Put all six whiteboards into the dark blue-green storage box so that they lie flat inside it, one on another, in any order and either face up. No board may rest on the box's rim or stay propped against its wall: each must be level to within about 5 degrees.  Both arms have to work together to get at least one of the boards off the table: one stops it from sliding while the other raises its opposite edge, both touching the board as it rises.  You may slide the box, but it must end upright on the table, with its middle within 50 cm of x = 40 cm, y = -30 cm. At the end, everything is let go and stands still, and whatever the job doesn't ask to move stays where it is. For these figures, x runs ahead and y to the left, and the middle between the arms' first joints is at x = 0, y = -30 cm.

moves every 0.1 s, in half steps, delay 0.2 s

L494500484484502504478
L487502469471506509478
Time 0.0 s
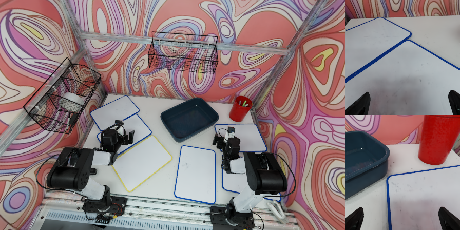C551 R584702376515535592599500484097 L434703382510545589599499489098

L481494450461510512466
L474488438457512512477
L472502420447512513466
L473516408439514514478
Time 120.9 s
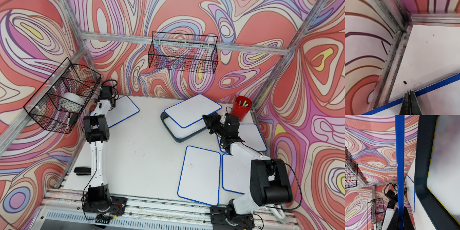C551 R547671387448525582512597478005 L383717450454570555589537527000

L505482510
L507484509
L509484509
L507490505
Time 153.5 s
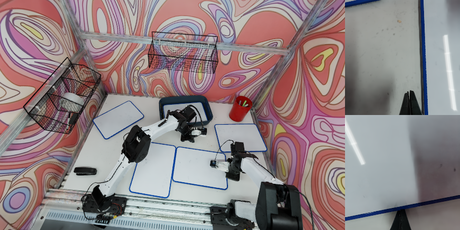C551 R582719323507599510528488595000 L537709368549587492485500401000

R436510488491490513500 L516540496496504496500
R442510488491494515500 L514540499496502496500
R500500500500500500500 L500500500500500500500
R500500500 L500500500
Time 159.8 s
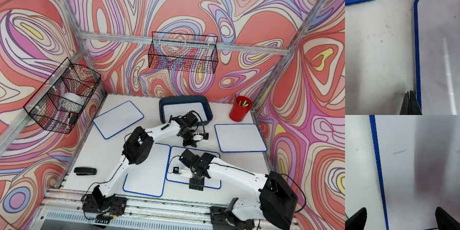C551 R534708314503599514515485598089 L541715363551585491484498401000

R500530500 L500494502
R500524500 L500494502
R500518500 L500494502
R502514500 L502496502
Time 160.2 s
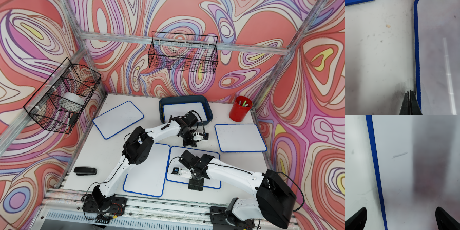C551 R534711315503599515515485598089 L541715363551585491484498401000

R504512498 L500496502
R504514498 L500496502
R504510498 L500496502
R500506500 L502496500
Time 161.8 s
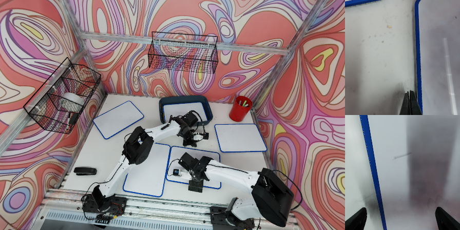C551 R535716314505599515516484598089 L541715364552585491484500401000

R494516505 L493534495
R494516505 L493538493
R494516505 L491536493496500504500
R494520505 L493534493
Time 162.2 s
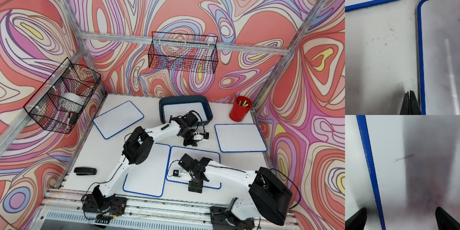C551 R535717314505599515516484597089 L542715364553585492484501401000

R495520509 L491532487497500506500
R497518512 L488530483497500506500
R497518512 L485528473497500506500
R495518513 L488524463
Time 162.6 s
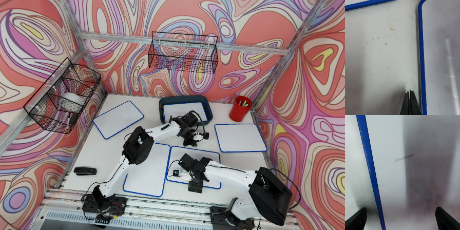C551 R535717314505599515516484598089 L542716364553585493484501401000

R495518511 L492510459
R495518511 L491508451
R495518511 L489508449
R495518511 L487510453494500505500
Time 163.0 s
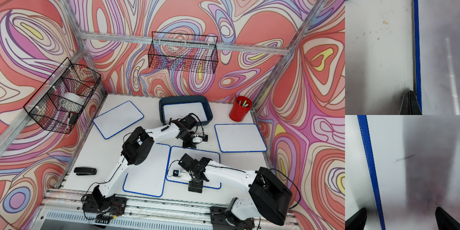C551 R535717314505599515515484598089 L541718361552585493485502401000

R495518511 L488510457494500505500
R496516517504500502500 L488510465494500505500
R496512521508500501500 L487510469494500505500
R496512521508500501500 L487510471494502505500
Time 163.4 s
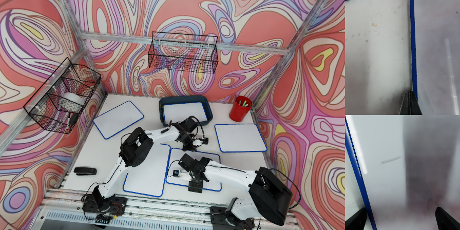C551 R535717314505599515515484598089 L541718358553585494485502401000

R499510526510500499500 L487510471495502507500
R499506532514500499500 L487510471493502507500
R499506532514500499500 L487510471493502507500
R499506530514502499500 L487510471493502507500
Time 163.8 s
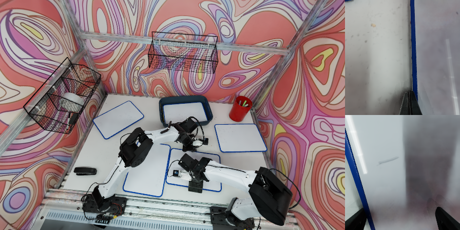C551 R535717314505599515515484598089 L541718357553584495485503401000

R499506530514502499500 L485510471493502507500
R499506530514502499500 L487510471493502507500
R499506530514502499500 L489510475492502505500
R499506530514502499500 L489510475492502505500
R499506530514502499500 L491510475490502505500
R499506530514502499500 L491508475490502505500
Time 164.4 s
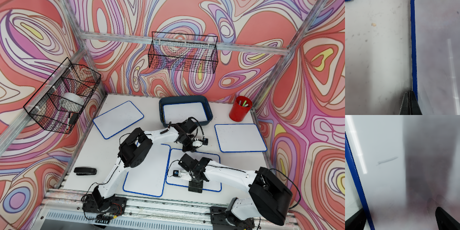C551 R535717314505599515515484598089 L540718357553584496486504401000

R499506530514502499500 L494508477490504505500
R499506530514502499500 L494510477490504505500
R499506530514502499500 L494508477490504505500
R499506530514502499500 L494508477490504505500
R499506530514502499500 L494508477490504505500
R499506530514502499500 L494508477490504505500
R499506530514502499500 L494508477490504505500
R499506530514502499500 L494508477490504505500
R499506530514502499500 L494508477490504505500
R499506530514502499500 L494508477490504505500
R503502534522502498500 L494508477490504505500
R510498537530504495500 L496508476490504505500
R510494537536506494500 L498508476490504505500
R512488539539508492500 L495508474490504505500
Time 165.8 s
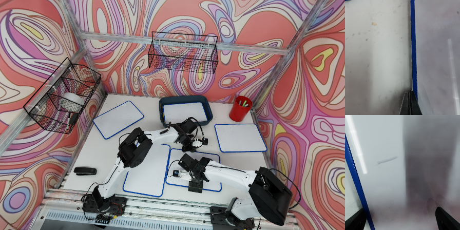C551 R535717314504599516514484598089 L540718357553584497487505401000

R514486539541508492500 L495510474490504505500
R516482539543508492500 L498510476490504505500
R516476537545508491500 L498512476490504505500
R516470535545510489500 L498514476492504505500
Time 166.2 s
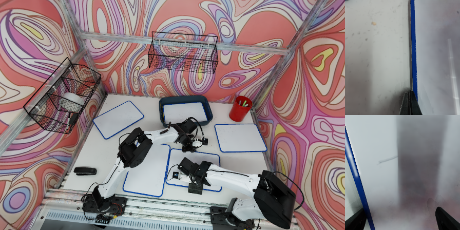C551 R535716314505597525513475596089 L540718357553585497487504401000

R517462532547510489500 L498516476492504505500
R517456532547510489500 L498518478492504505500
R517446532547510491500 L498520480492504503500
R514438535550510493500 L498524484492504503500
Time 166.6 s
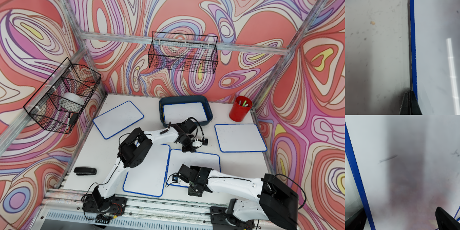C551 R535715313508593536511463592090 L540718357553585496486504401000

R510430537552510497500 L499524490494502503500
R508426535552510499500 L499526492494502503500
R506424536552510499500 L499528494494502503500
R506422536554512498500 L500528496494502503500
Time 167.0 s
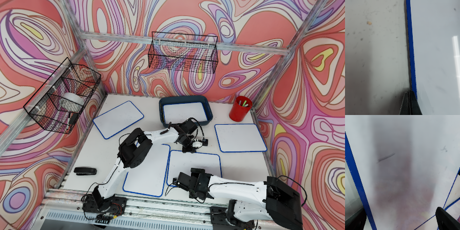C551 R536711311511587548508452587090 L540718356552585495486503401000

R504420536552510501495 L500528498494502503500
R501416534552510501495 L502528502494502503500
R497416532550506501493 L502528504494502503500
R493416533550502499500 L503528508
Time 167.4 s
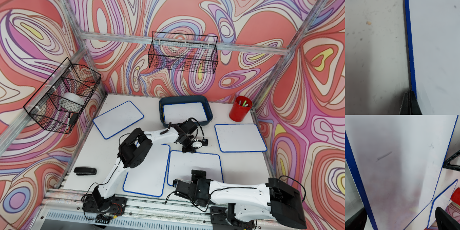C551 R536707311513580558507440580087 L540718356552585495486503401000

R492414541547504503490 L505530512
R493412547543506508492 L508530515
R493410553539508508485 L508530517
R497418549533506507489 L508530521
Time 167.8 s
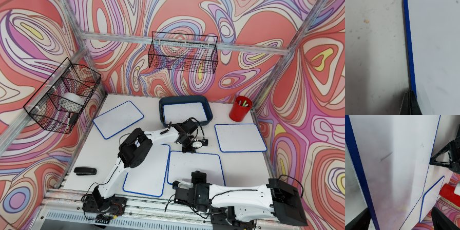C551 R536700311514571569504430572075 L539718355551586493486500401000

R502430544527506505494 L508530523
R506442538520504502489 L509530527
R505448534516502500489 L509530529506500495500
R501452532516502502494 L509530531506500497500
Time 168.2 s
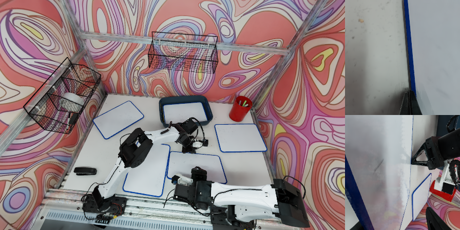C551 R535694315513566574507425565062 L539718354550586490485498401000

R501460528514502503487 L507530529506500497500
R498466524512502503488 L503530528506498499500
R498472516511502505477 L499530526508498501500
R495478513511502505483 L497528526508498501500
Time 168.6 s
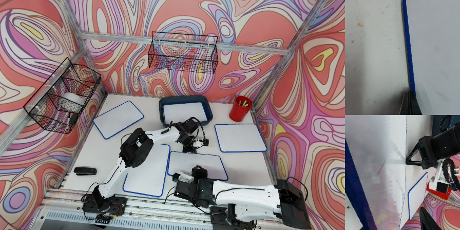C551 R536692317514564575506423564045 L540718354551585488484496401000

R495478511511502505491 L497528526508498501500
R495478511511502505500 L497528526508496501500
R497478512511502505500 L497528526508496503500
R497480512511502505500 L497528526508496503500
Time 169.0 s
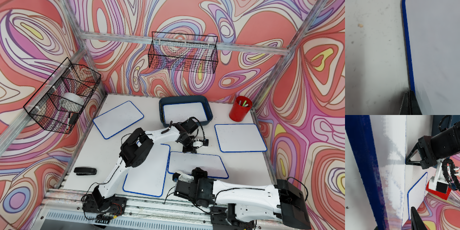C551 R536692317515564575506423564026 L540718354552585488483496402000

R497480512511502505500 L497528526508496503500
R497480510509502505500 L497528526508496503500
R497484506507502505500 L497528526508496503500
R496488504504502504500 L497528526508496503500
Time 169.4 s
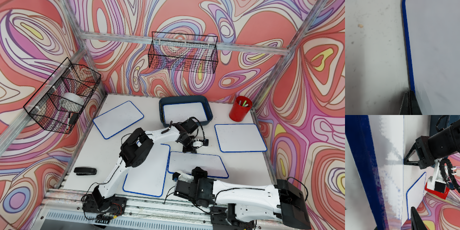C551 R536691318515562577506422562026 L540718354552584488483496402000

R496490502 L497528526508496503500
R496492502 L497528526508496503500
R498496500 L497528526508496503500
L497528526508496503500
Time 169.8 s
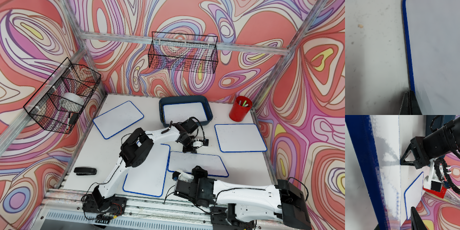C551 R535690319514560578508420560026 L541718354552584487483496402000

L497528526508496503500
L497528526508496503500
R501508494500500500482 L494526517508496503500
R501516488500498500482 L493524509508496503500
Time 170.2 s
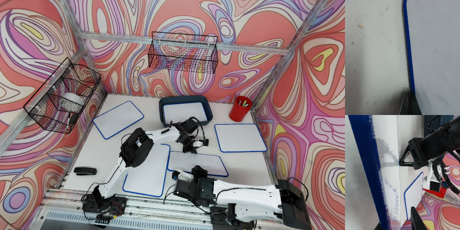C551 R535689319514560579509420560026 L541718354552584487483496402000

R501514488500500498483 L493520515508496503500
R503514490498500496492 L492516521509496505500
R506498499504502496495 L493506533509494505500
R507482505508500495495 L497498547509496505500
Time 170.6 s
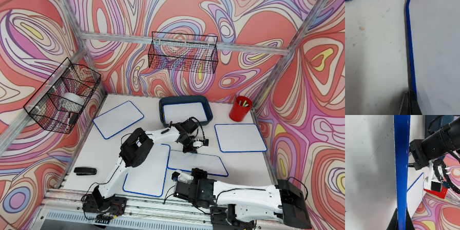C551 R535690318513561578510421560006 L541718354553584488483497402000

R506456499515500492495 L501482564509496505500
R504428496523500494495 L502468576511496505500
R502434498524500496495 L486450576507480507500
R508458503517502494495 L470432577505464510500
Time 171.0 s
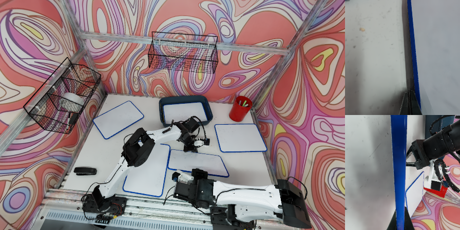C551 R535688317513560579509420559005 L542718355551585485482494402000

R517484504511502491495 L447418572505456510500
R515492505509500491495 L435408569507454507500
R509494505509500493495 L434400565510456503500
R507494505507500493495 L436390561514460501500
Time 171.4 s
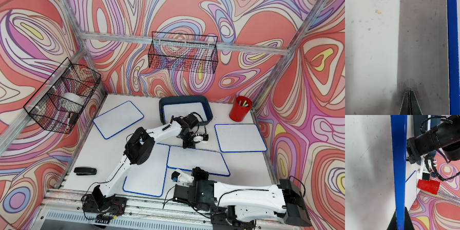C551 R534682317513555582510417555005 L537718360543589485493487401000

R506494503507500493495 L443390556518464496500
R504498502504500496495 L445400550518466496500
L441410548516466498500
L430414545516462500500
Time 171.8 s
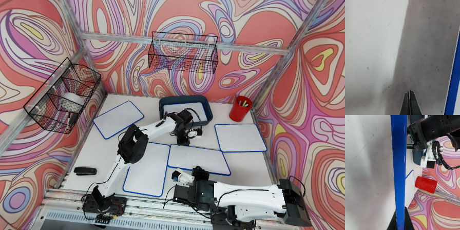C551 R535681317514553584509415552005 L527712362539591489510484402000

L420414542516458500500
R502504500 L417414539516458500500
L417414537516458500500
L417422533514458503500
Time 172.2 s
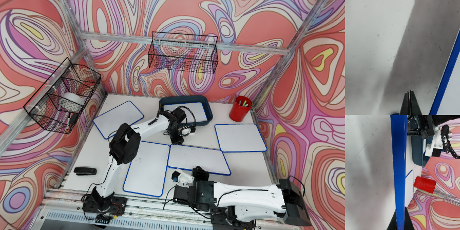C551 R535681317514552584508415552005 L516708362535593492525482405000

L418430528514460503500
L414434525515458505500
L412436523517458504500
L416436527519460504500
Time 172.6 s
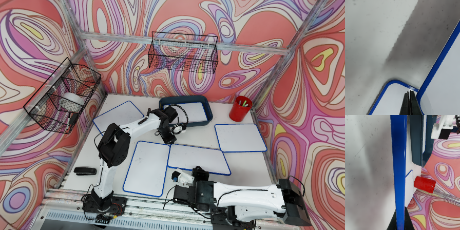C551 R535681317514552584508415551005 L503704361530595493541481411000

R497478510502496500495 L414438525519458504500
R494452521506494499495 L412444521519458504500
R493436527508492499495 L415448517519458504500
R485422546510490503495 L417452515519460506500
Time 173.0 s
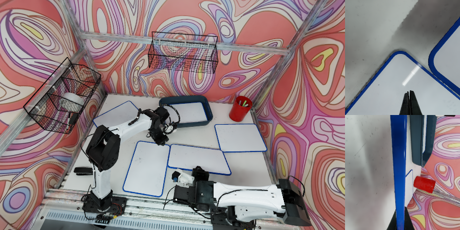C551 R536680318515552584505414552005 L489702357524597495558482421000

R476420563511490505495 L421454514519460506500
R474422575511488505495 L417460513519460506500
R469438555511488505495 L438460520521468504500
R462442560511484507495 L437464516519468504500
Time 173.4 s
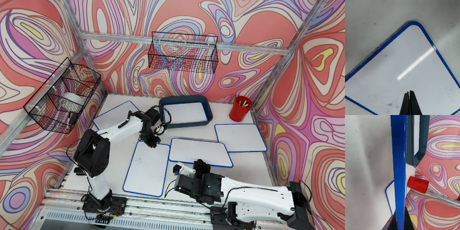C551 R536673324515549586504413549005 L479701354519598496569483430000

R457442569511482509495 L437468512519468506500
R458438585511484513495 L422472506519462508500
R456446565510484515495 L439468514521470506500
R449448568510480515495 L439470512521468506500
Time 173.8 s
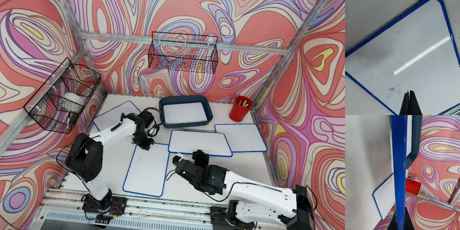C551 R536667335517545588499411546005 L468702349514599494580485441000

R444448578510478517495 L437476509521468508500
R444448596512478517495 L424484500517464510500
R445448576512478519495 L441478510521470508500
R441446576514474521495 L443482510521470508500
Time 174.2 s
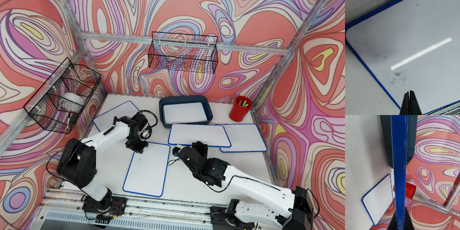C551 R536666344516544588497411545005 L461702345511599494586487450000

R442444584516474522495 L440488502519468510500
R444442602518474522495 L429496493517464510500
R446442584518478522495 L443490508519470508500
R444440582522474522495 L453494513519470510500
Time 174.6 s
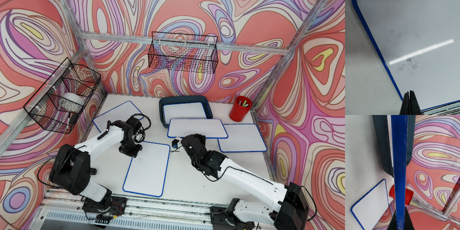C551 R535666354514544589495411545005 L453704339507599492592490462000

R445438588525474524495 L459500516519468512500
R447440606527474523495 L455510511520464514500
R453438587524476522495 L462500520521470510500
R450440585526474521495 L473500533525478508500
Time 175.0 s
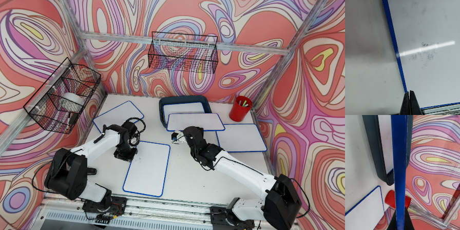C551 R534668365511543589494411544005 L447707334503599489596494473000

R453440589529472523495 L484504544528486503500
R456444605531472523495 L486514544528490503500
R459442587530474521495 L486508544526492503500
R458444581530474521495 L489506547526492503500
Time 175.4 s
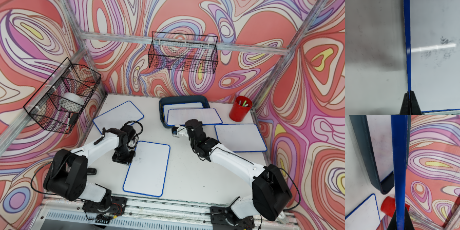C551 R534671376508543590493410543005 L444711332501599488598496480000

R455440575532472521495 L489506547526492503500
R458442579534472521495 L486510544524492504500
R465442574534474519495 L486508542522492504500
R462434558532476519495 L489500545522492504500
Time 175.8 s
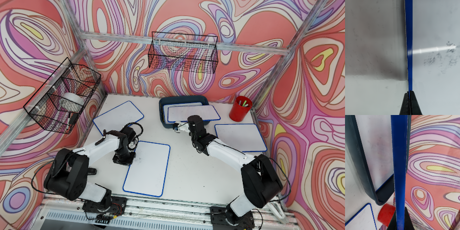C551 R535675386505542591493410542005 L444714332501599489598496481000

R457428553534476519495 L489494545522492504500
R457424549534476519495 L486490544522492504500
R461426548534476519495 L486488542522492504500
R464428546532478517495 L486488542522492504500
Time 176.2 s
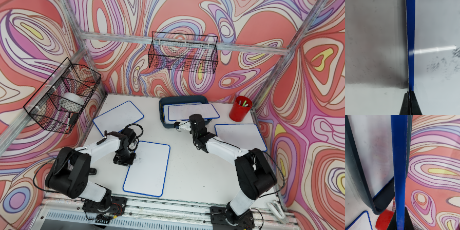C551 R535679391502540592492409540005 L444716332502599489598496481000

R464428544532478517495 L490488535521494504500
R462428542532478517495 L492488525516496502500
R462428542532478517495 L497490514510498501500
R462426538532478515495 L499496506
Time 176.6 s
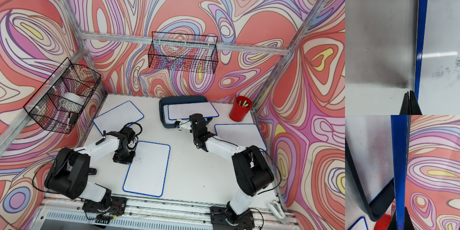C551 R536681394500538592493408538005 L443716336500600496599499483000

R463422534532480515495
R463418530530480515495
R463418528530482515495
R462420526530482515495
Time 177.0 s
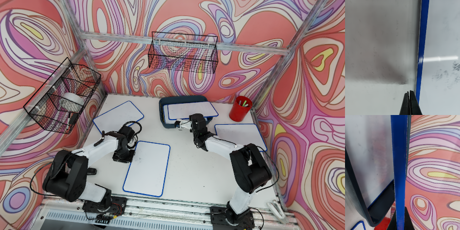C551 R536682396499537593492407537005 L443715338500600500599500484000

R464420526528482515495
R466424524528484515495
R474438519521486512495
R479458510517490508495
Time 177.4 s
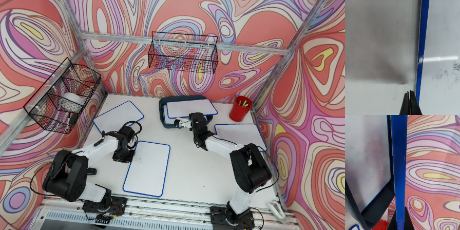C551 R534678398496533594493406533005 L443715338500600500599500484000

R486476505511494505495
R494486503506496503495
R498494500
hold
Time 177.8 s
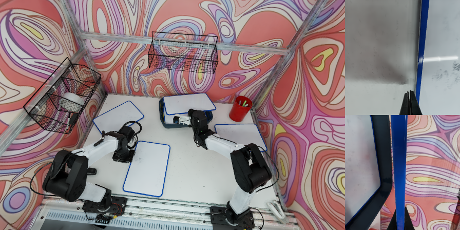C551 R531672400490526596496403526005 L443715338500600500599500484000

R502502500
R504504500
R504504500
R504504498
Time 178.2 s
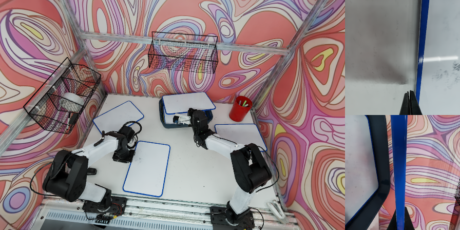C551 R531671400489524596496403524005 L443715338500600500599500484000

R502504498
R502504498
R502504498
R500504498
R496504496504506500495
R489502495508512501495
R490514501504512500495
R490530503500508500495
R491556515494506499495
R495572527492504501495
R496554522494504503495
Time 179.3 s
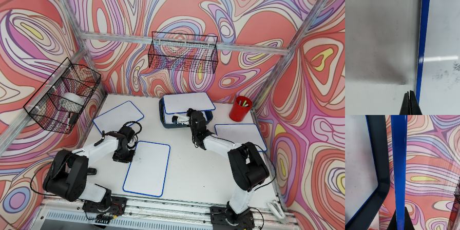C551 R530673400493523597496403523005 L443715338500600499599500484000

R494552525494502503495
R492542525499502506495
R493550531499502506495
R495566529495502507495
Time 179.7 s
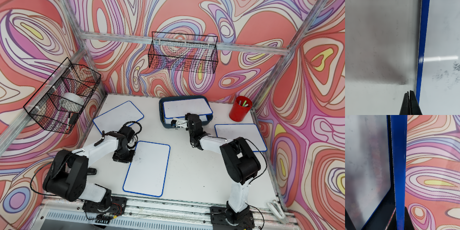C551 R529687403494530595493405530005 L443715338500600499599500484000

R496556522494502505495
R496536517497500506495
R495502513495500507514
R495490511486500503513
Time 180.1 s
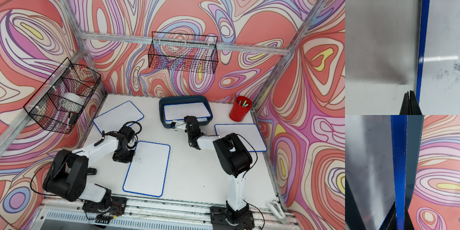C551 R530697406496534594494406534005 L443715337500600499599500484000

R496494504470502501525
R499508494453500497514
R504518479441500494518
R509522469435500493510
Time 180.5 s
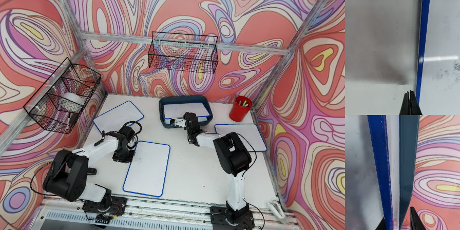C551 R528694410495539592495408539031 L443715337500600499599500484000

R510520459433500493512
R511520451433500493507
R512518442433500491508
R514518436433500491500
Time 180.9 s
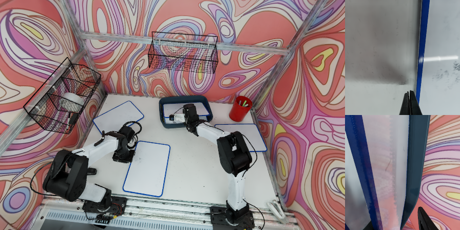C551 R527692411495556583494417555046 L443715337500600499599500484000

R515512430435502489505
R516514424433502489500
R516524420437514494506
R516534418440528502505
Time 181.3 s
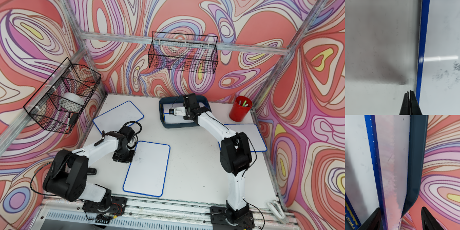C551 R527681409495569573494427568053 L443715337500600499599500484000

R506550401442538506508
R495552390445544510505
R483556377447548511507
R473552376451548511505
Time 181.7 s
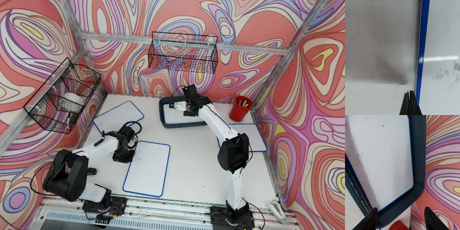C551 R527674404498578563507437578062 L443715337500600499599500484000

R475552378455552511508
R480550381459554510505
R484550383461556510507
R484546385461556510505
